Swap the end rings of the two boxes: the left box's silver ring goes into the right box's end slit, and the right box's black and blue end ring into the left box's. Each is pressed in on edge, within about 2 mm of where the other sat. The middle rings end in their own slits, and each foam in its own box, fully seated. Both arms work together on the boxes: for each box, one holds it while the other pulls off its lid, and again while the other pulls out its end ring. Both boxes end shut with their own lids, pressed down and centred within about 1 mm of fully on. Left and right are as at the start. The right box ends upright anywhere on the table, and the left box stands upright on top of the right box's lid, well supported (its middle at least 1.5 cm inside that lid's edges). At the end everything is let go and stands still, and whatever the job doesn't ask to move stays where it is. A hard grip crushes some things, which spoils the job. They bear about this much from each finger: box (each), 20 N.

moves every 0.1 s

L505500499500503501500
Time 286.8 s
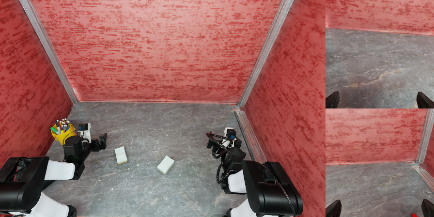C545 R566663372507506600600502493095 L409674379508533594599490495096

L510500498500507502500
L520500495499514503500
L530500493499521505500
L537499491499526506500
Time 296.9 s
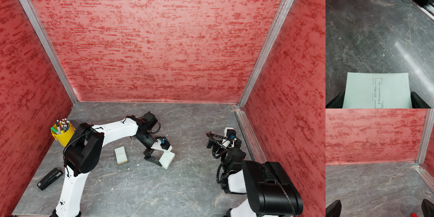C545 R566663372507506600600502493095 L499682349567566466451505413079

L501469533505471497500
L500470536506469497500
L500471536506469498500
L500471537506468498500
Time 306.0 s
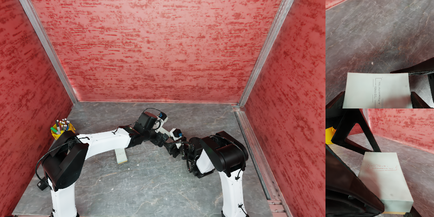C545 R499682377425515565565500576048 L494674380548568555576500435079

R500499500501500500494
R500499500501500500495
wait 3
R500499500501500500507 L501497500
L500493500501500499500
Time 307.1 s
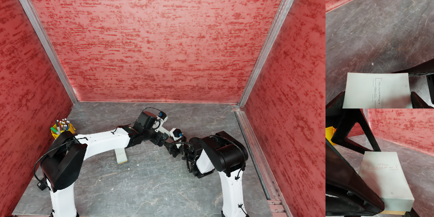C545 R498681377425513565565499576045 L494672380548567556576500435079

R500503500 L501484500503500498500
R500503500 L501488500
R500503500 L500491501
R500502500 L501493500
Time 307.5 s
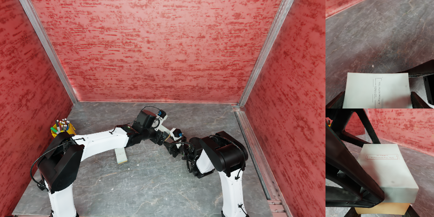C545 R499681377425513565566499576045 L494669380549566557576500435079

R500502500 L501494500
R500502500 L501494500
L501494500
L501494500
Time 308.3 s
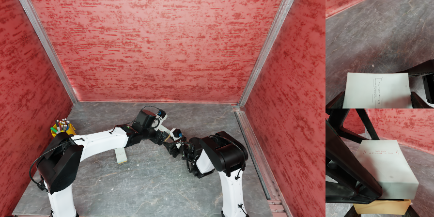C545 R499681377425515565566499576045 L494668380549566557576500435079

L501496501
L502496502
L502496502
L501498501
hold
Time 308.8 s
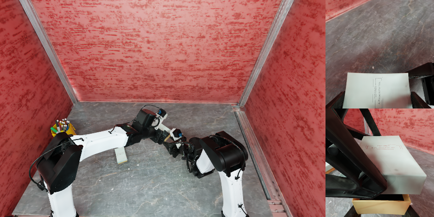C545 R499681377425514565566499576045 L494667380549565557576500435079

hold
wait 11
L497501490499502500500
L494501480499503500500
L490499467499505500500
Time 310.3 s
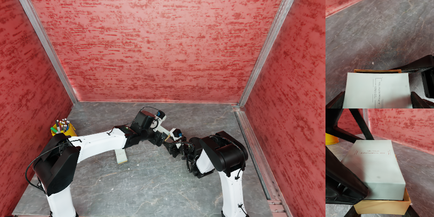C545 R499681377425514565566499576045 L492668377549567556575500434079

L491495460500506500500
L492493457500507500500
L496494469501506500500
L494498469500506500500
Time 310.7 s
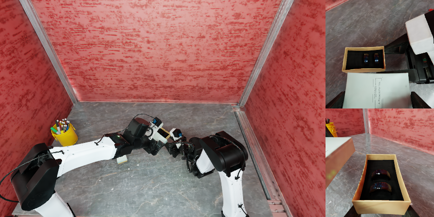C545 R499681377425514565566499576045 L488665365552566554572500430079

L492503466499506501500
L489506458498507502500
L493502466498507501500
L493511469498506501500
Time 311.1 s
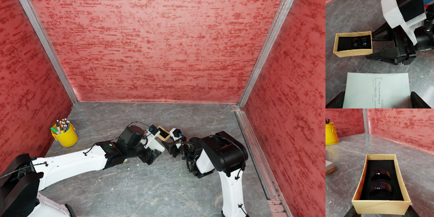C545 R499681377425514565566499576045 L485665354555566551568500427079

L492523470498505502500
L490535464497505503500
L495524475498504502500
L499523487
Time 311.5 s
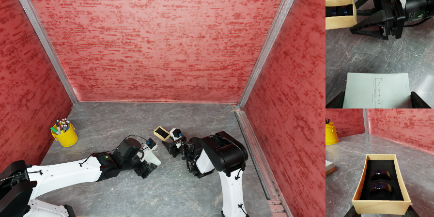C545 R499681377425514565566499576045 L482675343555570545564500423079

L502525496502501498500
L501537495
L501533496
L503531499
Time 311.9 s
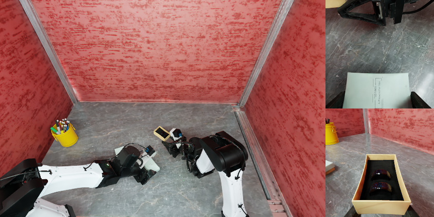C545 R499681377425514565566499576045 L480684340555570545563500422079

L505524501
L504525501
L502522500
L502519501
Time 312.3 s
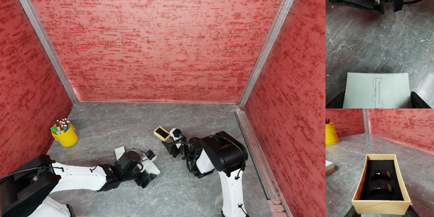C545 R499681377425514565566499576045 L481690339557569545562500422079

L502516502
L501517501
L499517500
L499516500
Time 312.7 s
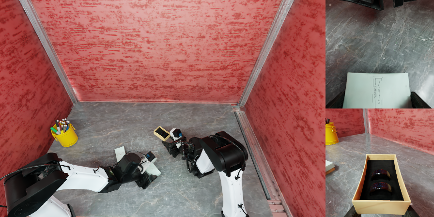C545 R499681377425514565566499576045 L481693339558568545562500422079

L500516501
L499516501
L498516500
L498514500
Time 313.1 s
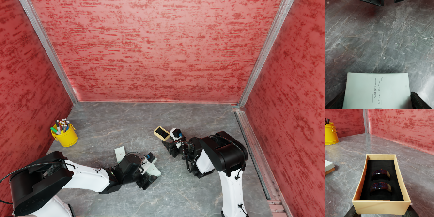C545 R499681377425514565566499576045 L482695340558567546562500422079

L498512500
L498511500
L497511500
L497511499499498502500
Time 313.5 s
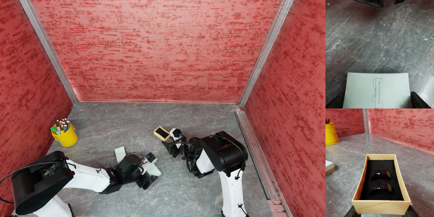C545 R499681377425514565566499576045 L482695340558567546562500422079

L497512499498498502500
L497510499
L498506500
hold
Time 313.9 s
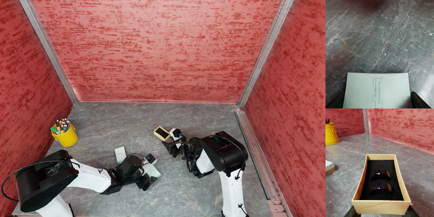C545 R499681377425514565566499576045 L481698340557569546563499423079

hold
hold
hold
hold
L500500500500500500515
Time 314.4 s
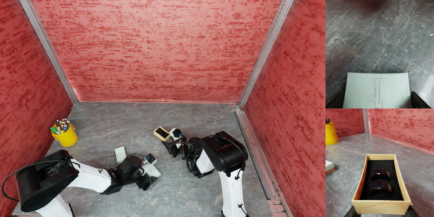C545 R499681377425514565566499576045 L481698340557568546564499423081

L500500500500500500515
L500500500500500500509
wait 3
L502490501502500498500
L503480503504500495500
L505456505506500493500
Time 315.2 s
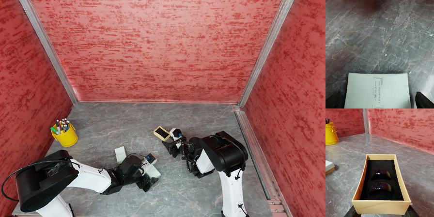C545 R499681377425514565566499576045 L481696340557568547564499423093

L508433506508500490500
L507417506507500492495
L506413505504500495495
L504420508500500500494
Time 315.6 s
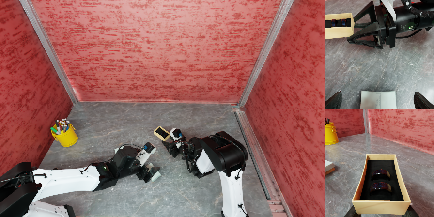C545 R499681377425514565566499576045 L485671343564556553564499423088

L500431510497499504494
L499460519494497507494
L498482528493496508494
L500499535492496508494
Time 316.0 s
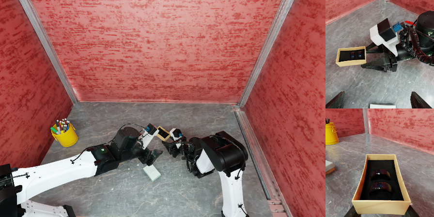C545 R499681377425514565566499576045 L487655351561557555567499426079

L500507526493498508494
L504501526495498505494
L508494529497499503494
L511490539498498502494
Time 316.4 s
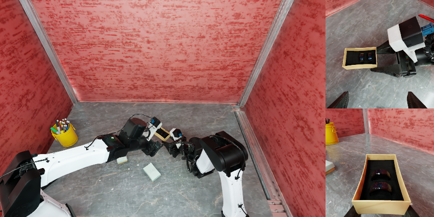C545 R499681377425514565566499576045 L489658362554564554571499430071

L508491533499498502494
L508496531498498502494
L510499531498499502494
L511500535498498502494
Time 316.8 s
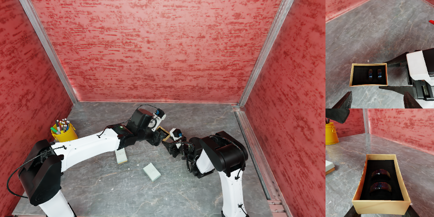C545 R499681377425514565566499576045 L493659373551566556574499433062

L506499525498499502494
L506504513499500502494
L507507505499501501494
L509510505500501500494
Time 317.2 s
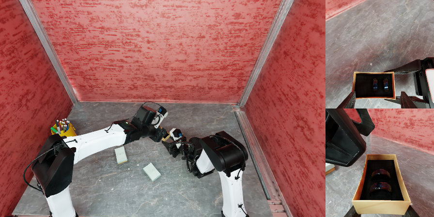C545 R499681377425514565566499576045 L494663377548569555575499434053

L508505505501501500494
L508501505502501499494
L508499503502501498494
L509500503502501498494
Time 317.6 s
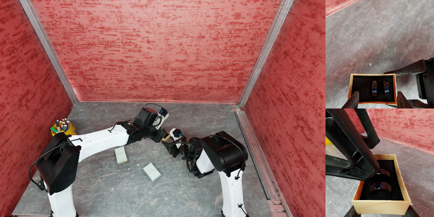C545 R499681377425514565566499576045 L495666378548569554575499434045

L508503502501501499494
L507506501501500499494
L507507500501500499494
L506505500501500499494
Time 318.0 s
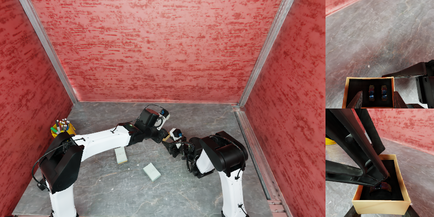C545 R499681377425514565566499576045 L497667379549568555575499434036

L504505499500500500494
L503504500500500500494
L502503500500500500494
L502503500500500500494
